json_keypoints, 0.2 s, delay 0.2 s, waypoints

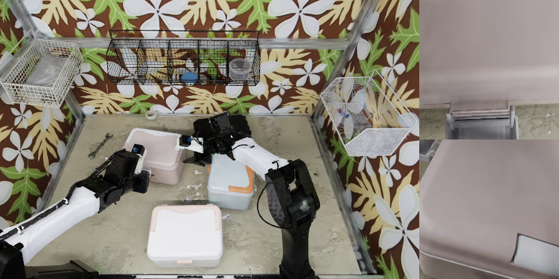R 409 26 154, 15 82 -55, 96 3 30, 63. L 328 175 129, 64 -13 -76, -22 -98 -1, 32. Camera -106 -59 876, 63 0 -78, 0 -100 0
{"right": {"points": [391.2, -72.6, 219.2, 369.1, 25.2, 141.3, 448.4, 27.4, 165.8]}, "left": {"points": [252.0, 191.0, 220.3, 322.9, 149.8, 128.9, 334.1, 200.1, 129.5]}}

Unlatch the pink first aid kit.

{"right": {"points": [389.9, -74.1, 252.4, 378.5, 20.7, 168.6, 439.4, 39.1, 222.9]}, "left": {"points": [256.8, 190.4, 224.8, 332.8, 137.3, 139.7, 346.8, 212.1, 139.5]}}
